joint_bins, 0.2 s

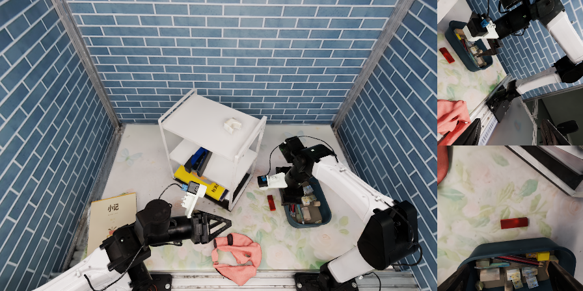R joints 21 90 76 -69 -6 -71, 276 -180 144, 7 15 -99, 100 3 8, 85. L joints -54 36 35 -11 23 -53, 111 43 284, 22 -95 -20, -48 -29 83, 64. Camera -125 63 893, 64 -2 -77, -1 -100 1

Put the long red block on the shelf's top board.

136 149 123 144 135 128 233 98 125 128 148 76 91 180
